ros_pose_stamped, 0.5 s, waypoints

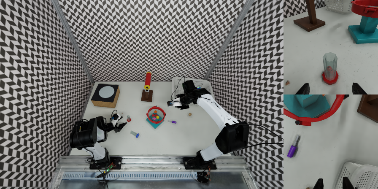R 346 -177 173, 31 29 -91, 91 20 37, 27. L 278 214 52, 58 -77 -27, -80 -60 0, 59. Camera -118 68 881, 62 0 -79, 0 -100 0
right_pose: {position: {x: 0.3464, y: -0.1770, z: 0.1731}, orientation: {x: 0.595, y: 0.774, z: 0.215, w: 0.033}}
right_gripper: {position: 0.0270}
left_pose: {position: {x: 0.2782, y: 0.2143, z: 0.0524}, orientation: {x: 0.714, y: -0.356, z: 0.539, w: 0.271}}
left_gripper: {position: 0.0591}

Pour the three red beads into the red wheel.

right_pose: {position: {x: 0.3465, y: -0.1770, z: 0.1732}, orientation: {x: 0.594, y: 0.774, z: 0.215, w: 0.033}}
right_gripper: {position: 0.0271}
left_pose: {position: {x: 0.3035, y: 0.1859, z: 0.0436}, orientation: {x: 0.715, y: -0.353, z: 0.542, w: 0.265}}
left_gripper: {position: 0.0598}
